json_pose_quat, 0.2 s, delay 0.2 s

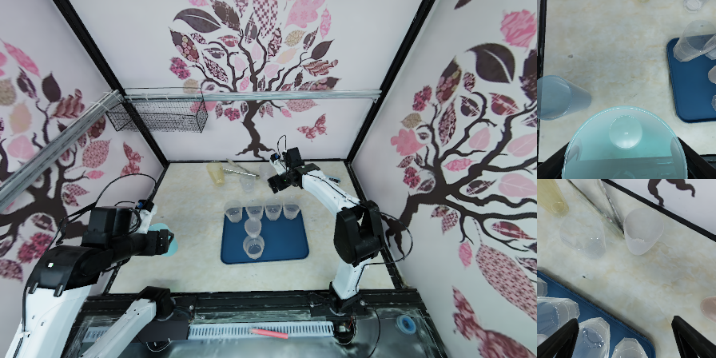R 453 -115 170, 52 34 -79, 55 -84 0, 89. L 170 289 250, 54 -4 -84, -6 -100 1, 78. Camera -61 -59 800, 64 -1 -77, -2 -100 0
{"right": {"position": [0.453, -0.115, 0.170], "rotation": [0.093, -0.905, -0.270, -0.314], "gripper": 0.089}, "left": {"position": [0.170, 0.289, 0.250], "rotation": [0.011, 0.959, -0.027, 0.283], "gripper": 0.078}}

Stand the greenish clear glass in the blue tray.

{"right": {"position": [0.488, -0.101, 0.174], "rotation": [0.086, -0.909, -0.229, -0.337], "gripper": 0.090}, "left": {"position": [0.200, 0.243, 0.235], "rotation": [0.031, 0.950, -0.098, 0.295], "gripper": 0.053}}
